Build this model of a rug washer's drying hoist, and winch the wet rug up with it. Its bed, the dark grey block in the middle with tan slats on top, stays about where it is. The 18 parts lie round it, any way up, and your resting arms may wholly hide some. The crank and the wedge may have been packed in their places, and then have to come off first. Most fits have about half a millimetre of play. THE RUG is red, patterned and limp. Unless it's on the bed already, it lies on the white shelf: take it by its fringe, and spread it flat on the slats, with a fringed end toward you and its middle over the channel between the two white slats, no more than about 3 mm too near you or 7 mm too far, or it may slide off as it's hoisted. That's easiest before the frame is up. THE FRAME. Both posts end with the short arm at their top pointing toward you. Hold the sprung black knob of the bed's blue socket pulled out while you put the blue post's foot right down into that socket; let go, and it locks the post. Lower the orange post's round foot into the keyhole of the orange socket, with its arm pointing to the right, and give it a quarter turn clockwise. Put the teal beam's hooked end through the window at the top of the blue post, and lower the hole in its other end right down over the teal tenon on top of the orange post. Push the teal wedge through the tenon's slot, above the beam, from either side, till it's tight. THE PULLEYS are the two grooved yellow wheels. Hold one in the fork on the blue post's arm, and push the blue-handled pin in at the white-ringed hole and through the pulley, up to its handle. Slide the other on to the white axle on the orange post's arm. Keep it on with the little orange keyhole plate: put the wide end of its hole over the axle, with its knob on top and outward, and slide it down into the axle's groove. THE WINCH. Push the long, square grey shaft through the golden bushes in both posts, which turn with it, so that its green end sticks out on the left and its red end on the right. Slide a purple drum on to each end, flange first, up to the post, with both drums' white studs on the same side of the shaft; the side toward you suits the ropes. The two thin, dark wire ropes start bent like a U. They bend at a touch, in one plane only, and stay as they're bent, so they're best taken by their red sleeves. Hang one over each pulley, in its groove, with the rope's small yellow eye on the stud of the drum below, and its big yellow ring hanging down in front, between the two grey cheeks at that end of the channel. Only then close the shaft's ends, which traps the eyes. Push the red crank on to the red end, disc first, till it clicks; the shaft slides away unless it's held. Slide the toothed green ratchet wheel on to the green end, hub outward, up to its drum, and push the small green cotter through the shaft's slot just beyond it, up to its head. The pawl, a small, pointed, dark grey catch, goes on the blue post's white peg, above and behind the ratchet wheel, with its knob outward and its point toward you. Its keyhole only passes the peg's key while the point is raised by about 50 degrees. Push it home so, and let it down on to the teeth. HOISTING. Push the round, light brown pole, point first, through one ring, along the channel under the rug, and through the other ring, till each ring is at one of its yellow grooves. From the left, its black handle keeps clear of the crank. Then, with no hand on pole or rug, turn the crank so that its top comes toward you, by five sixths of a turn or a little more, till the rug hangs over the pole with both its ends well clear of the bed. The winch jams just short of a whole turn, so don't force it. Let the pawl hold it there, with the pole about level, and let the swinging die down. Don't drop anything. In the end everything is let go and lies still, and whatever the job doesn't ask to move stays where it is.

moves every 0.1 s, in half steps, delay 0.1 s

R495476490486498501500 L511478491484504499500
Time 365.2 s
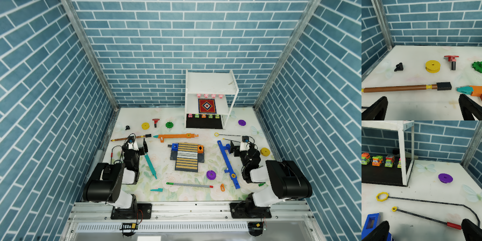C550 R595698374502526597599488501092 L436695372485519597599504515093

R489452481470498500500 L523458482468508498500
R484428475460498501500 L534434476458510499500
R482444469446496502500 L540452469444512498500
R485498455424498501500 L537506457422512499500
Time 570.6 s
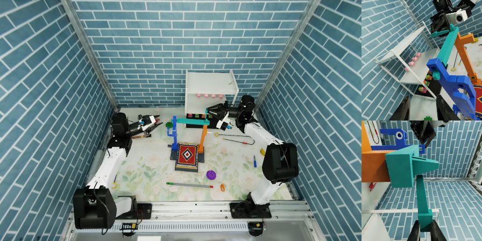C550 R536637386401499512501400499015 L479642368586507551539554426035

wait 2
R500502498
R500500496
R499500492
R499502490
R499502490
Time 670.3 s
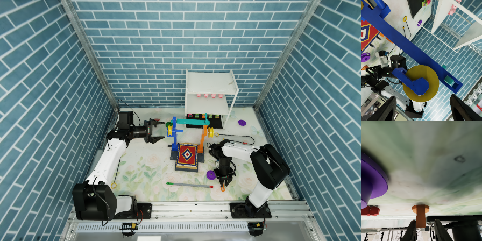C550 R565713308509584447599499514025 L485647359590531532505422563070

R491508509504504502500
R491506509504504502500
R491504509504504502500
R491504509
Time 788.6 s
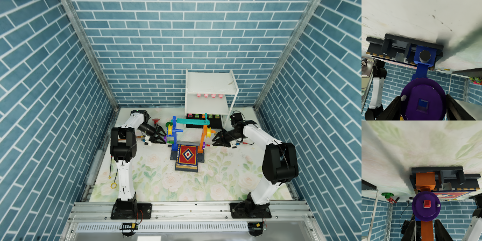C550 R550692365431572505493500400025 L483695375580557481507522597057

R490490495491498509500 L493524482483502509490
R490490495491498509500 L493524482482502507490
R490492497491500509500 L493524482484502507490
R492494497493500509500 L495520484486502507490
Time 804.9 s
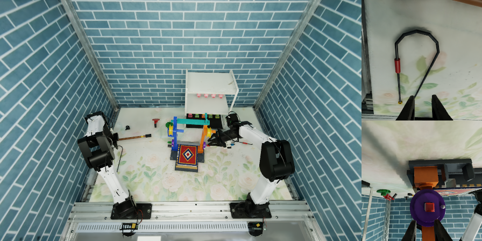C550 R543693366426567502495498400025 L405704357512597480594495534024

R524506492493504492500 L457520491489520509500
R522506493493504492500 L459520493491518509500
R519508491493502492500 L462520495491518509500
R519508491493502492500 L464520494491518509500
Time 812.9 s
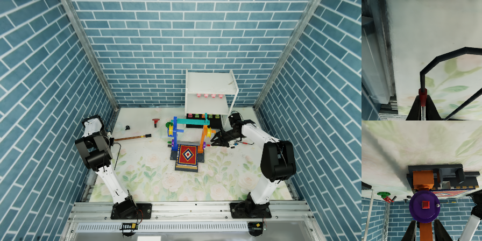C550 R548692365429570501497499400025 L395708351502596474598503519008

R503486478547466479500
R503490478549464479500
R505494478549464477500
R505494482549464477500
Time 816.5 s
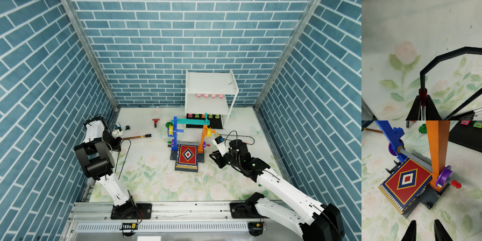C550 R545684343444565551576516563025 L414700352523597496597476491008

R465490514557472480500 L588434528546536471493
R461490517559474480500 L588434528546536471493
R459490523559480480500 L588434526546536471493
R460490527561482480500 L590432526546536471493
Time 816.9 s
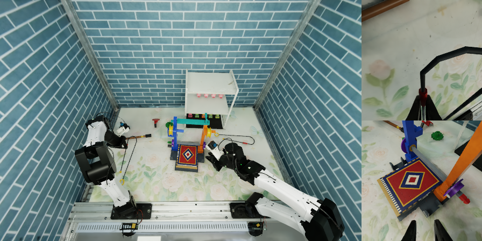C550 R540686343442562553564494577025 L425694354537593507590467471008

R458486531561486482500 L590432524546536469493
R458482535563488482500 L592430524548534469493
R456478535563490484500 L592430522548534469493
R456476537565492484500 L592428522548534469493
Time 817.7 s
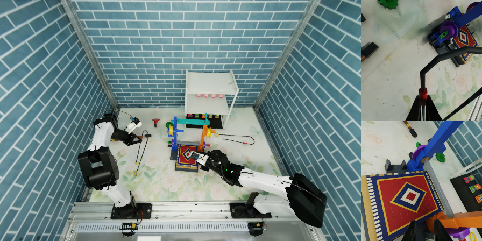C550 R525691348444550566539445574025 L448683359565574518564461434008

R455460539570500491500 L589426518550534467493
R456458537570500491500 L587426518550534465493
R456454535568500491500 L586424520550534465493
R454448533568498493500 L584426520550534465493
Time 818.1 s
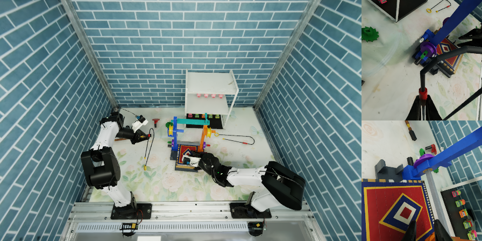C550 R517695353446540574526424560025 L459678361577561518546466418008

R468438526554500502500 L561440516538526473493
R466432526552500505500 L555444518536524474493
R466428524551500507500 L549448521534522474493
R463440522548500505500 L551448521534522474493
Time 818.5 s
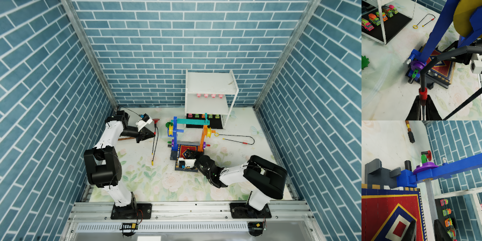C550 R512695356446529579516412544025 L468674363586549515532473409008

R477448514536502506500 L541452515529518480493
R483446509535502508500 L537452514527514482493
R485444509533502510500 L533454514525512482493
R483452509529502508500 L533456512523512482493
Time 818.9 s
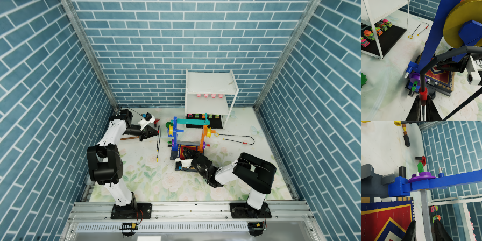C550 R508694358444521580511406532025 L473672365590542513523479405008

R484456507527504508500 L531458512523512482493
R486456507527504508500 L529458512521512485493
R486458507525504508500 L529458512521512485493
R490460505525502508500 L531458510521512485493
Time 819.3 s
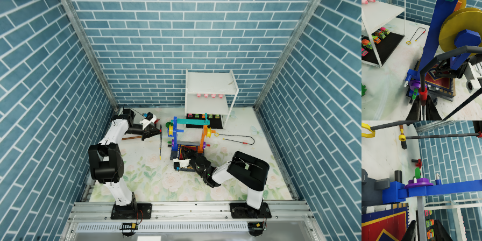C550 R505693360444516581508403524025 L476670366592538511518483403008

R494458502521504509500 L524462506519510487493
R496458500517504511500 L518464505515508487493
R498460500513504513500 L515466507513506489493
R500462500511504513500 L512468505511506491493
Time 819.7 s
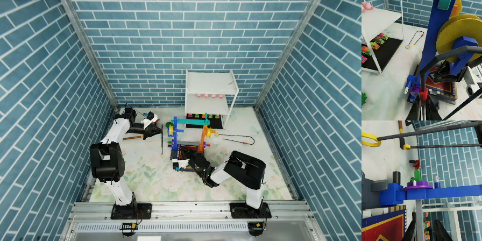C550 R504693360443513581506402520025 L478669366593535509515486402008

R500464500511504513500 L512468503509504491493
R500466500511504511500 L512468501509504491493
R502470500509504511500 L512474499507504491493
R502478500507504510500 L508480499506502496493
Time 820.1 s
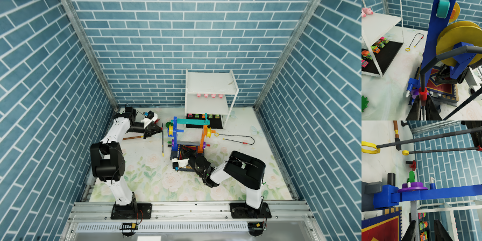C550 R504690360443509582509402517025 L479668367594533509513489402008

R502486500504502506500 L504486500
R502494500 L500492500
L500494500
L500494500
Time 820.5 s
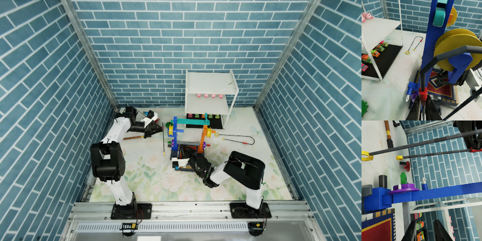C550 R504688360444505583513402514025 L479666367595531509512489401008

R500504498 L500494500
R500504498 L500494498
R500504498 L500496498
R500504498 L500496498
R500504498
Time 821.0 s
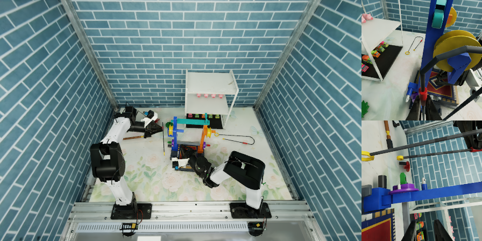C550 R504688360444504583513402514025 L479666367595531509512490401008

R500504500
R502504500
R502504500
R502504500
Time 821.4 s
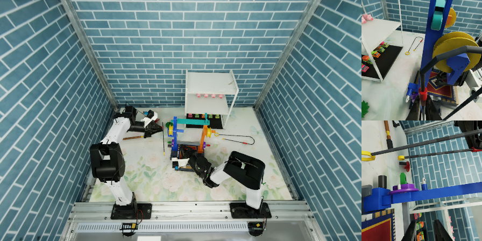C550 R504688360444505583513402514025 L479665367595531509512490401008

R502504500
R502504500
R502504500
R502504500
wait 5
L512502499500502500493
L526502498500504500493
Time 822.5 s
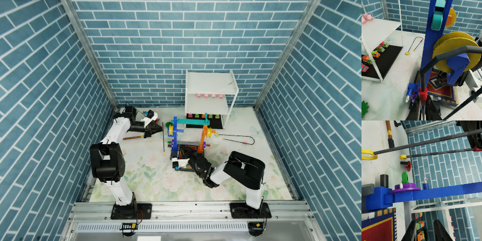C550 R504688360444505583512402514025 L480665367595531509512490401008

L536504496500506500493
L536504496
L524508496
L518510501498500500493
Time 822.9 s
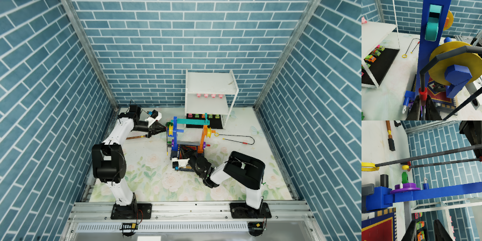C550 R504688360444505583512402514025 L485665366595530506509491401008

L514510503
L516510501498502500493
L516512499
L510516499498502498493
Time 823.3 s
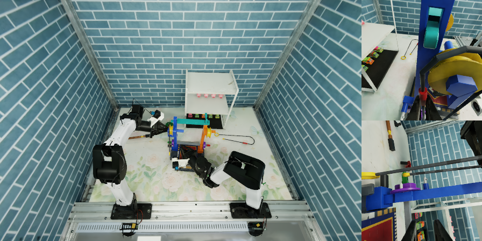C550 R504688360444505583512402514025 L488665366595530505507491401008

L504522500
L500522500
L500518500
L500514500
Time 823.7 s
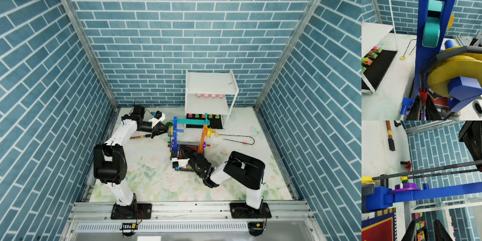C550 R504688360444505583512402514025 L489666366595530504507491401008

L500512500
L500512500
L500512498
L500512498
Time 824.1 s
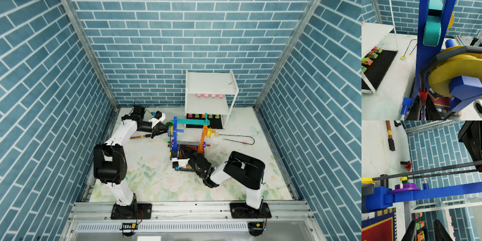C550 R504688360444505583512402514025 L489666366595530504507492401008

L500508500
hold
hold
hold
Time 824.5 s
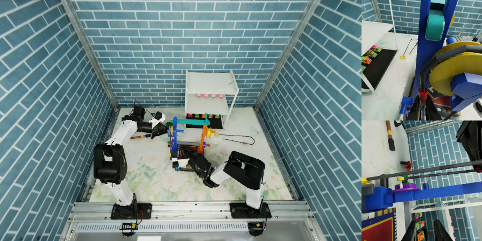C550 R504688360444505583512402514025 L489667366595530504507491401008

R498496500487504509500
R498494500475508520500
R498490502466512528500
R494482502460516535500
R492480505458518537500
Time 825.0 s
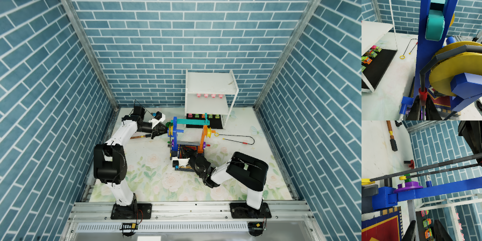C550 R505689360446511583518405524025 L489667366595530504507491401008

R492482507456518537500
R496488506456518535500
R496492504454518535500
R496492502454518535500
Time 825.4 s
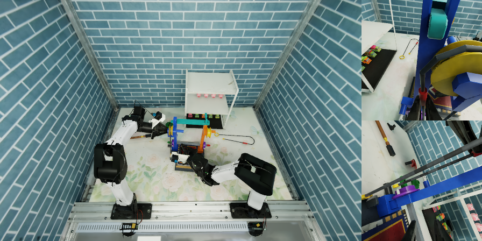C550 R504687360450519584536416540025 L489668366596529504507490401008

R494488502454520535500
R494488502454520535500
R494486502454520535500
R498490500468514526500
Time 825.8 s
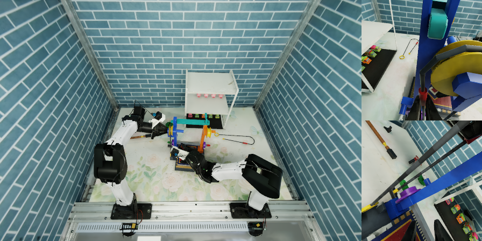C550 R504687360453530583551432553025 L489668366596529504507490401008

R498492500479510517500
R498494500489506511500
R496488502495504508500
R492480503499502508500
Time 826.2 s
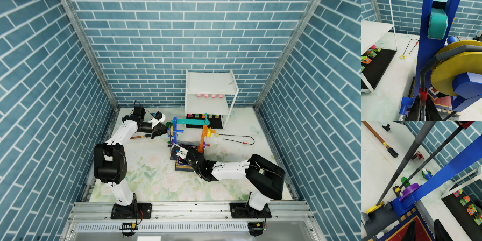C550 R505689360455536582558442557025 L489668366596529504507490401008

R492478503501502508500
R492478503501502508500
R494480502502502506500
R496488500
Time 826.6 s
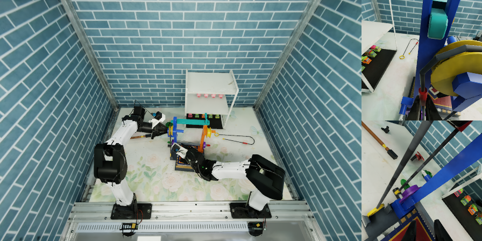C550 R504687360455535582560444557025 L489668366596529504507490401008

R498494500
hold
hold
hold
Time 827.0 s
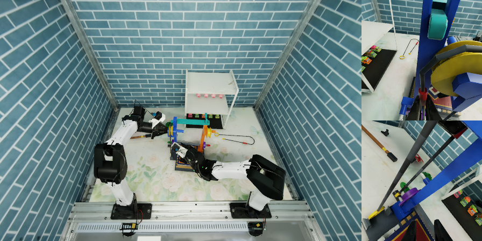C550 R503686360454535582560444557025 L489667366596529504507490401008

hold
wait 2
L502502500
L504502500
L506502500
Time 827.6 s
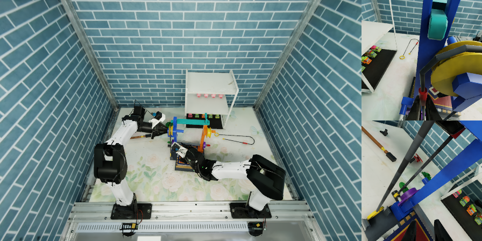C550 R504686360455534582561444557025 L489667366596529504507490401008

L510502499
L512502497
L514504495
L514504495
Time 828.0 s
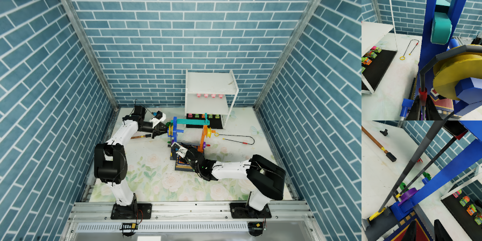C550 R504686360455534582561444557025 L490667367596529504507490401008

L516504493
L515502491
L513500489
L513496489
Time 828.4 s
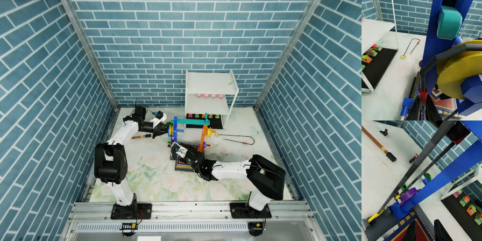C550 R504686360455534582561444557025 L491668367595530505508488401008

L513496487
L513496487
L513496487
L511492489
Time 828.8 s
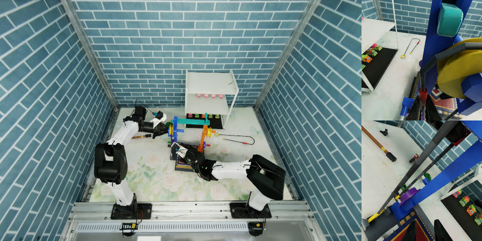C550 R504686360455534582561444557025 L491669367595530505509488401008

L511490491
L511492491
L511490491
L505492492
L501490492
L495490492
L491490493
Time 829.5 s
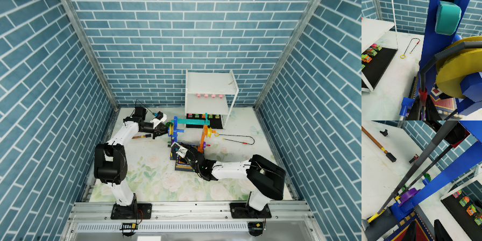C550 R504686360455534582561444556025 L491669367595530505508488401008

L492490495
L492490499
L492492501
L492494503
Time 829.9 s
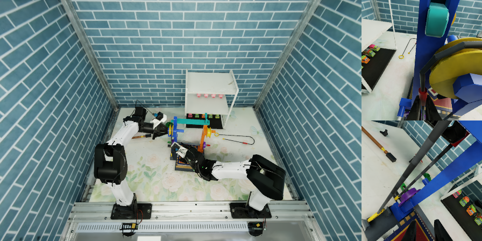C550 R504686360455534582561444556025 L491669366595530503507489401008

L492494503
L492494503
L492496503
L494498502
